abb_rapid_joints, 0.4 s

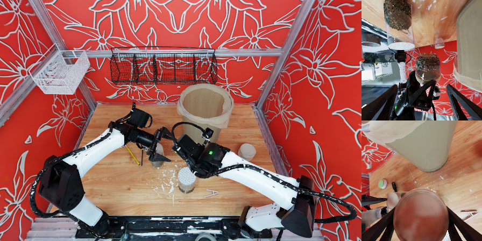R joints 57 79 71 -52 32 78, 253 -80 221, 67 6 -74, -36 -85 -39, 81. L joints -26 93 74 -42 60 -115, 256 11 229, -17 -89 -43, 96 -24 13, 96. Camera -122 -34 865, 65 0 -76, 0 -100 -1
T_ROB_R: MoveAbsJ [56.6,78.9,71.1,-51.8,31.9,78.3], vmax, fine, tool0;
T_ROB_R: g_MoveTo 80.9;
T_ROB_L: MoveAbsJ [-26.0,93.2,74.1,-41.6,59.9,-115.0], vmax, fine, tool0;
T_ROB_L: g_MoveTo 96.4;

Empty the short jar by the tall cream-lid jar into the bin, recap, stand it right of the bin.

T_ROB_R: MoveAbsJ [63.5,76.5,77.3,-57.6,36.5,88.3], vmax, fine, tool0;
T_ROB_R: g_MoveTo 58.3;
T_ROB_L: g_MoveTo 97.2;
